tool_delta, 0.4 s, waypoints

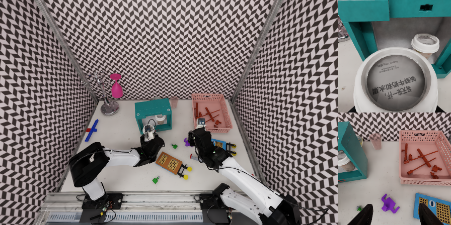R 145 671 415, -1 50 86, 100 0 1, 63. L -131 765 462, -16 33 93, 99 1 17, 53. Camera 878, -1 77 64, 100 1 0

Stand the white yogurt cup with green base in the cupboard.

R500500500500501501499 L506517548509514494498
